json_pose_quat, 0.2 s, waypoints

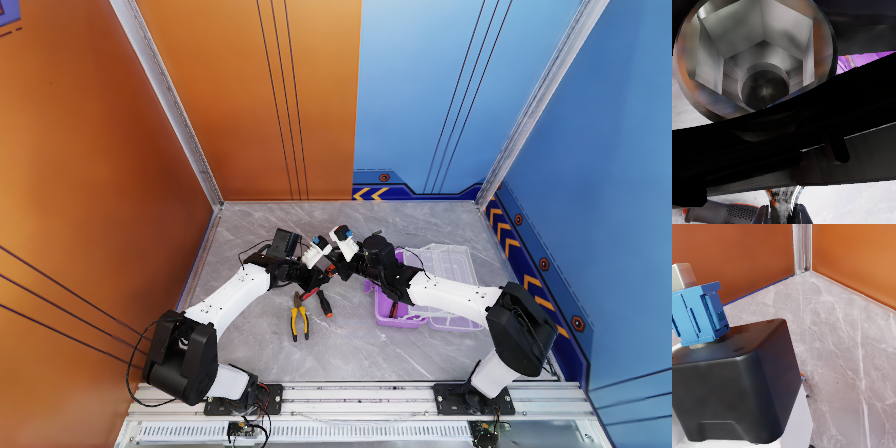R 333 79 218, 54 78 -30, 81 -59 -6, 16. L 287 93 152, 21 -69 -69, -73 -58 36, 11. Camera -126 57 880, 65 0 -76, 0 -100 0
{"right": {"position": [0.333, 0.079, 0.218], "rotation": [0.291, -0.728, -0.350, -0.513], "gripper": 0.016}, "left": {"position": [0.287, 0.093, 0.152], "rotation": [0.306, 0.856, -0.338, 0.243], "gripper": 0.011}}

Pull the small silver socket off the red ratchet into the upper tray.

{"right": {"position": [0.303, 0.029, 0.228], "rotation": [0.289, -0.730, -0.350, -0.511], "gripper": 0.000}, "left": {"position": [0.289, 0.095, 0.152], "rotation": [0.299, 0.860, -0.332, 0.247], "gripper": 0.000}}
